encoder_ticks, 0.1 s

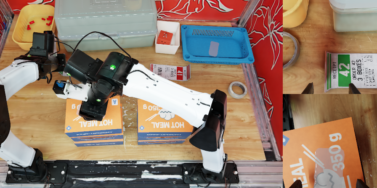R joints 66 112 116 -74 -6 -15, 160 109 211, 4 37 -93, 99 -13 0, 63. L joints -6 93 56 -14 -6 -8, 414 282 86, 61 6 -79, 9 -100 0, 42. Camera -128 -16 852, 47 -4 -88, -1 -100 5
2802,3323,3372,1208,1974,1872,63,1985,3110,2682,1884,1978,1952,42

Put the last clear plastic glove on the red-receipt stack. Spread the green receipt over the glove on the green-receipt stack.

2804,3327,3431,1139,1972,1866,64,1985,3110,2682,1884,1978,1952,41
